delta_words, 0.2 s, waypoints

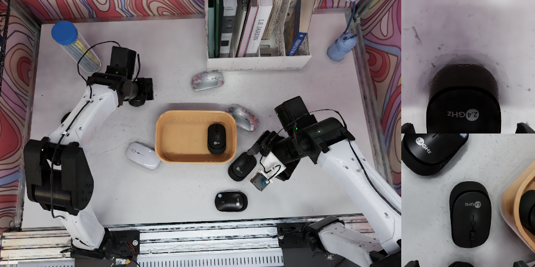R 165 725 87, -39 91 -13, -70 -20 69, 72. L -212 800 324, -2 94 33, 100 0 7, 83. Camera 834, 0 97 22, 100 0 0

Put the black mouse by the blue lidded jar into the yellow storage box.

R close 1 L down 17 away 4 tipaway 1 open 1
